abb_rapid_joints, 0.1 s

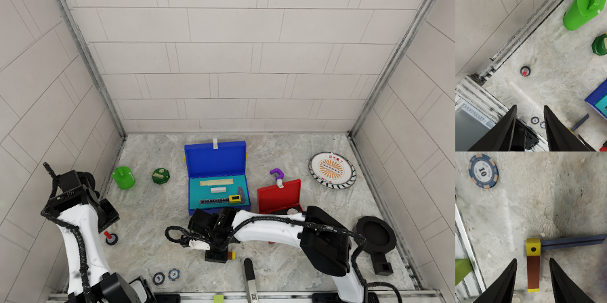R joints 68 120 89 -47 -4 -18, 155 105 37, 0 19 -98, 100 -6 -1, 48. L joints 35 67 62 -69 -1 -12, 194 435 176, 22 17 -96, 71 -71 3, 41. Camera -122 66 886, 65 -1 -76, -1 -100 1
T_ROB_R: MoveAbsJ [68.0,120.4,88.7,-47.5,-3.8,-18.1], vmax, fine, tool0;
T_ROB_R: g_MoveTo 48.3;
T_ROB_L: MoveAbsJ [34.6,66.8,61.9,-68.7,-1.4,-12.1], vmax, fine, tool0;
T_ROB_L: g_MoveTo 41.3;

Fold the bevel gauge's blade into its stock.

T_ROB_R: MoveAbsJ [68.1,121.4,87.9,-45.6,-3.8,-18.1], vmax, fine, tool0;
T_ROB_L: g_MoveTo 42.4;
